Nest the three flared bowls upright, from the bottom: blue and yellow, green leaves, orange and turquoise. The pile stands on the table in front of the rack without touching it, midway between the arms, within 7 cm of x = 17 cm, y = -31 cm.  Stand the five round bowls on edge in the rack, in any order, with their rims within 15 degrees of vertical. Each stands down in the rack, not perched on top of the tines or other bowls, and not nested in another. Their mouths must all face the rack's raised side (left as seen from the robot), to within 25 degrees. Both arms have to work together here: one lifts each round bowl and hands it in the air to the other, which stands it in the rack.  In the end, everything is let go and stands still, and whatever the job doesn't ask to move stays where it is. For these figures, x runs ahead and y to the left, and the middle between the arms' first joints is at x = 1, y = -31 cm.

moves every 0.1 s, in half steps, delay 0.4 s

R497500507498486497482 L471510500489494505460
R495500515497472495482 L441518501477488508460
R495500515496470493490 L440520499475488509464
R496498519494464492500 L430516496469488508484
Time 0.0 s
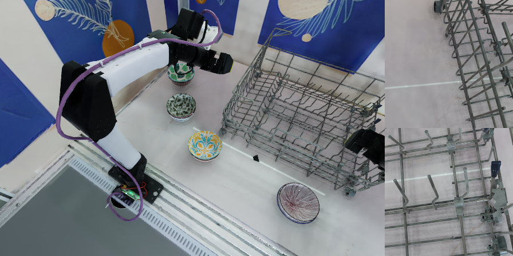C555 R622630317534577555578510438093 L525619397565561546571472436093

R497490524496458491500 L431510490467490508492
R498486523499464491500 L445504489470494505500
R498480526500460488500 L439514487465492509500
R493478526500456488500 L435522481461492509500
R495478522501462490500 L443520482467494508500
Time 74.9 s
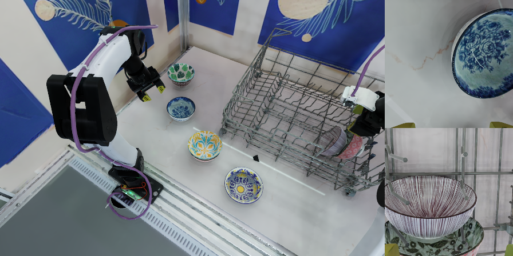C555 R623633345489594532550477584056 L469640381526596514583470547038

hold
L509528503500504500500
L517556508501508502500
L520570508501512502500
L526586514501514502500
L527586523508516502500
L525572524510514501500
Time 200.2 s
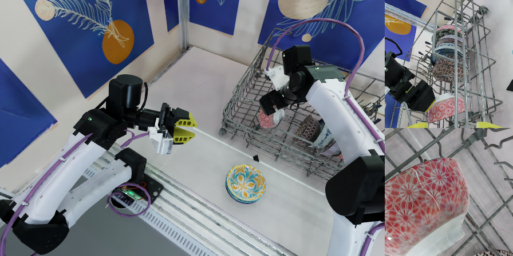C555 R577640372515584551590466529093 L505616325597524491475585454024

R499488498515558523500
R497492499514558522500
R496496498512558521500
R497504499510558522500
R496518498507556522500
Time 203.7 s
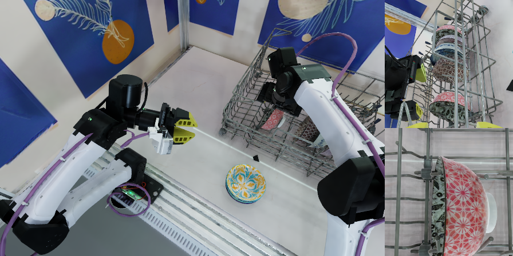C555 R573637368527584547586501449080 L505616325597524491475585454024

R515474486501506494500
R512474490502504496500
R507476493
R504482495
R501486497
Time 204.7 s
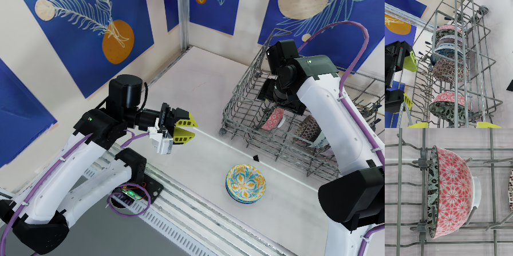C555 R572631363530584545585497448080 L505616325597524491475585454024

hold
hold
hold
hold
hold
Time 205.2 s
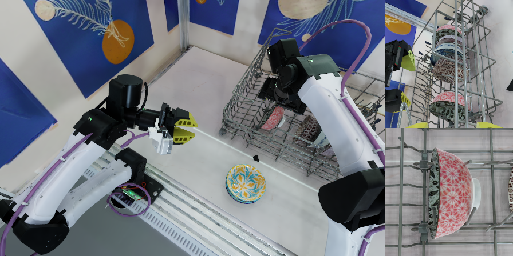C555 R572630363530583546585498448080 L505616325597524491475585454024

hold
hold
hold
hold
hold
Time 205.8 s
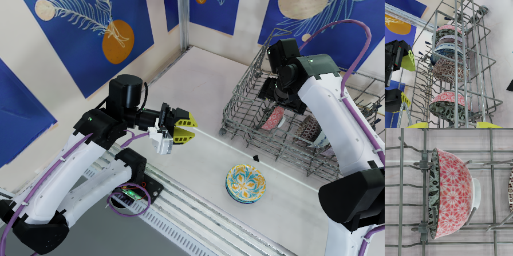C555 R572630363530583546585498448080 L505616325597524491475585454024

done
